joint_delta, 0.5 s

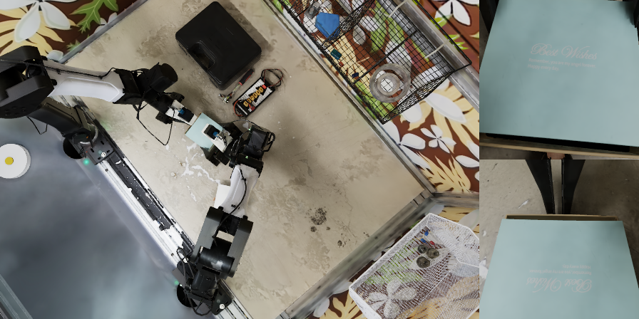R joints 30 126 75 -18 -54 -64, 306 37 25, -24 81 -54, 96 27 -2, 91. L joints -15 94 34 0 35 46, 279 129 20, 22 -66 -71, -95 -32 1, 10. Camera 278 -135 924, 6 7 -100, 77 -63 0

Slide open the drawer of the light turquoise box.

R504500499500501500498 L622458467396553648498
